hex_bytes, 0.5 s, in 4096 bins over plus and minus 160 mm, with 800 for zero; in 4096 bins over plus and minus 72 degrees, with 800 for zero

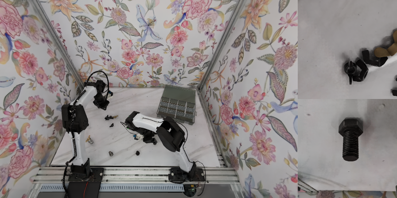R 46 805 336, 60 80 -2, 3 1 100, 56. L -342 795 565, 0 100 3, 87 1 -48, 14. Camera 899, 0 77 64, 100 0 0

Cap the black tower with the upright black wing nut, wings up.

7FA8038048008008006887EF80281C7F77F47F6DC4
